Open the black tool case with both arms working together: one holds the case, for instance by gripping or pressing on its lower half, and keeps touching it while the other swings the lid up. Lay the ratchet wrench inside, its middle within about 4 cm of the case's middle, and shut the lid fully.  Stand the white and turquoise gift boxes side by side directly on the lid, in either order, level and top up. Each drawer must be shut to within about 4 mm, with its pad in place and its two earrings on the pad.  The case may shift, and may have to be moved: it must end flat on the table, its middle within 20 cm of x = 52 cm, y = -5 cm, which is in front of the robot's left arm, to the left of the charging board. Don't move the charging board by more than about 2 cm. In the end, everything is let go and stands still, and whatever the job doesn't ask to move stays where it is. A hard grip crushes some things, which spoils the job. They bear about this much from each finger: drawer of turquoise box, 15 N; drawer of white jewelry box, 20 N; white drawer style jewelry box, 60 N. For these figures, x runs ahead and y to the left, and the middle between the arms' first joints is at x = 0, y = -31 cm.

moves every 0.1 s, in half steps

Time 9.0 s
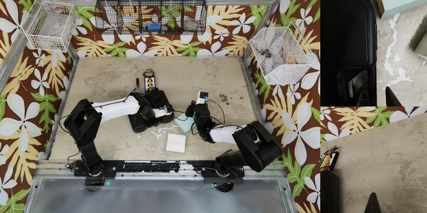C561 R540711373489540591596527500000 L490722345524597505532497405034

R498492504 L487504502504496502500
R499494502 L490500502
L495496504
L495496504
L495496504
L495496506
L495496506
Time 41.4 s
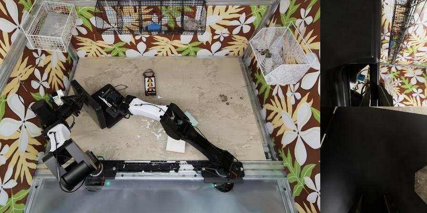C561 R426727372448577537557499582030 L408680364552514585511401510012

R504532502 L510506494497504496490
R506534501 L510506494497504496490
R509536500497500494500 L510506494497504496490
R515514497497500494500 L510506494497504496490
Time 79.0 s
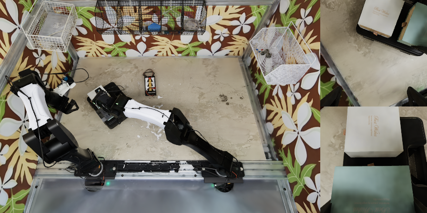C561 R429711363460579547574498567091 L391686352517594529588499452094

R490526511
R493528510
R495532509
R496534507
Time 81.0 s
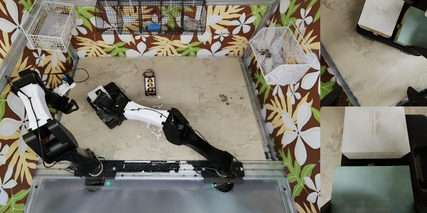C561 R428714363459578548575499566091 L391686352517594529588499452094

R503512504
R503512504
R503512504
R503512504
R503512504
R503512504
R503512504
R503512504
R504512502
R502510501501500498514
R502510501
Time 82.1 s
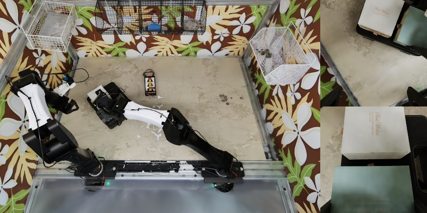C561 R428715364459577548575499566093 L391686352517594529588499452094

R502510501
R504508502
R504502502
hold
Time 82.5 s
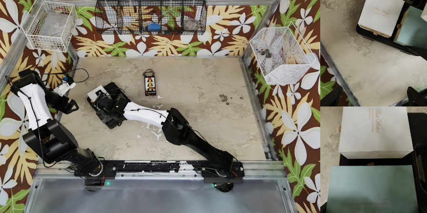C561 R428716364459577548575499566094 L391686352517594529588499452094

R504486502
R504474502
R506460501
R507446499
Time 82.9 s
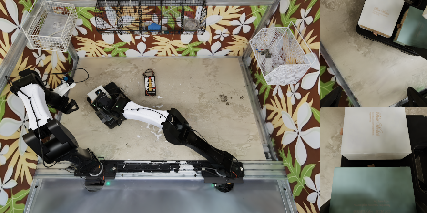C561 R427714364459577548575499566094 L391686352517594529588499452094

R519430494
R528420490
R540412480
R542386475
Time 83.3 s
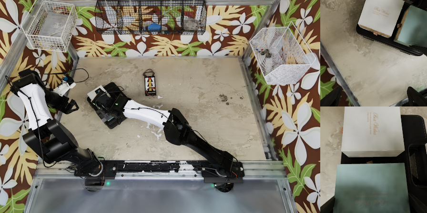C561 R430711363462579547575497566094 L391686352517594529588499452094

R550360460
R556350448503500506500
R545384453502500505500
R526420466
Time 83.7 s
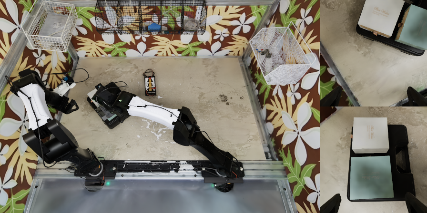C561 R435695358459578548575498566094 L391686352517594529588499452094

R516456481
R518476487
R517474489
R514474489
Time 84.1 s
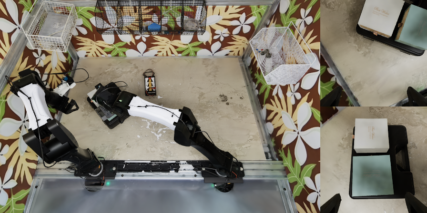C561 R436694357460578548575498566094 L391686352517594529588499452094

R513472489
R512470490
R512470490
R512470490
R512468490
R512468490
R512468490
R512468490
R512468490
R512468490
R512468490
R512468490
R512468490
R512468490
R512468490
R509468491
R509468491
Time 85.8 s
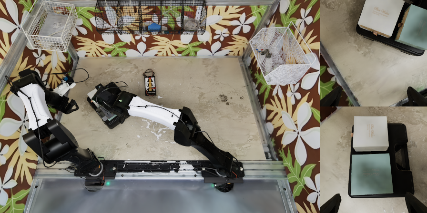C561 R436695357461579548575497566094 L391686352517594529588499452094

R509466491
R508466493
R508466493
R508466493
R508466493
R506466492
R508466493
R506466492
R506466492
R508466493
R506466492
R506466492
R508466493
R506466492
R506466492
R506466492
R506466492
R508466493
R506466492
R505468494
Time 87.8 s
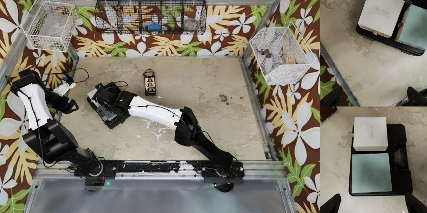C561 R437693357460578548575498566094 L391686352517594529588499452094

R503478495
R502488496
R502490496
R502488496
R502488496
R502488496
R502488496
R502488496
R502488496
R502488496
R502488496
R502488496
R502488496
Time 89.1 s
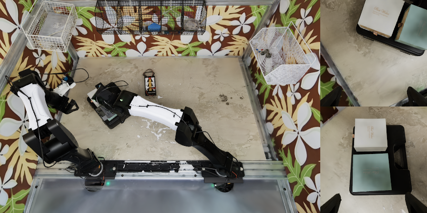C561 R437692356460578548575498566094 L391686352517594529588499452094

R501490498
R501492498
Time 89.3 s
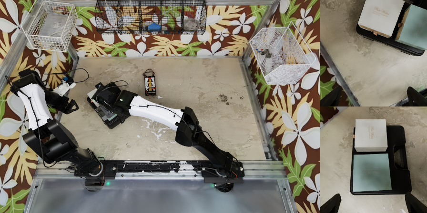C561 R437692356460578548575498566094 L391686352517594529588499452094

done
